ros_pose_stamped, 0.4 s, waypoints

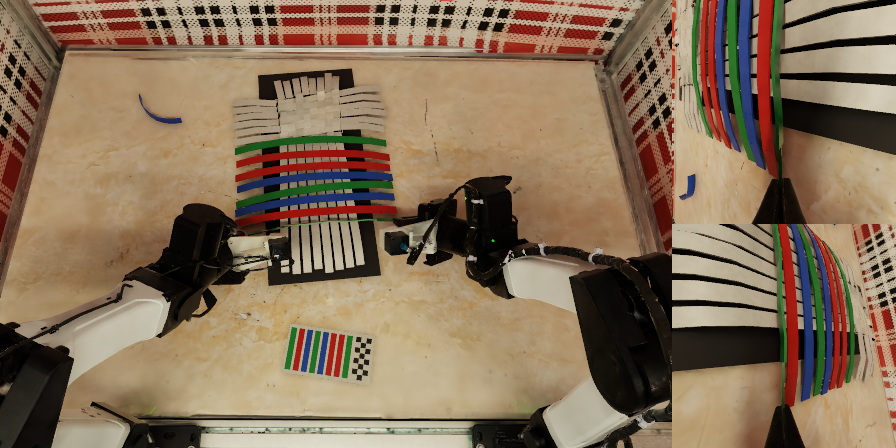R 360 -113 42, 48 67 -57, 77 -1 64, 1. L 333 159 42, 64 -27 -72, -76 -13 -64, 1. Camera -2 8 859, 40 -1 -92, -1 -100 1
right_pose: {position: {x: 0.3603, y: -0.1132, z: 0.0416}, orientation: {x: -0.537, y: -0.704, z: -0.465, w: 0.016}}
right_gripper: {position: 0.0006}
left_pose: {position: {x: 0.3327, y: 0.1591, z: 0.0424}, orientation: {x: -0.666, y: 0.644, z: -0.351, w: 0.138}}
left_gripper: {position: 0.0007}

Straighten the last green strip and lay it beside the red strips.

right_pose: {position: {x: 0.3592, y: -0.1125, z: 0.0401}, orientation: {x: -0.526, y: -0.710, z: -0.468, w: 0.015}}
right_gripper: {position: 0.0000}
left_pose: {position: {x: 0.3329, y: 0.1621, z: 0.0405}, orientation: {x: -0.663, y: 0.640, z: -0.358, w: 0.147}}
left_gripper: {position: 0.0000}
